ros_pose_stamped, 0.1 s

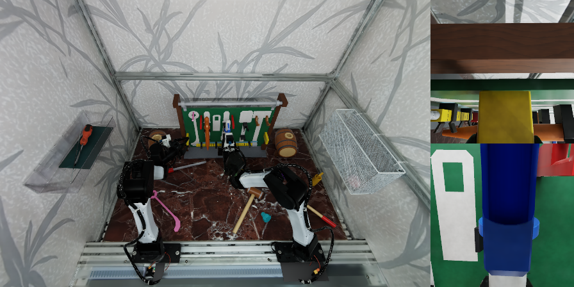R 478 -4 214, 99 5 15, 5 -100 1, 22. L 487 204 168, 72 -69 0, 0 0 100, 36. Camera -116 67 883, 64 -1 -77, -1 -100 1
right_pose: {position: {x: 0.4779, y: -0.0037, z: 0.2141}, orientation: {x: -0.650, y: -0.020, z: -0.759, w: 0.017}}
right_gripper: {position: 0.0216}
left_pose: {position: {x: 0.4873, y: 0.2039, z: 0.1680}, orientation: {x: 0.649, y: 0.277, z: 0.279, w: 0.651}}
left_gripper: {position: 0.0360}

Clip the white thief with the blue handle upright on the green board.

right_pose: {position: {x: 0.4940, y: -0.0026, z: 0.2115}, orientation: {x: -0.655, y: -0.022, z: -0.755, w: 0.021}}
right_gripper: {position: 0.0002}
left_pose: {position: {x: 0.4834, y: 0.2003, z: 0.1668}, orientation: {x: 0.652, y: 0.274, z: 0.271, w: 0.653}}
left_gripper: {position: 0.0000}
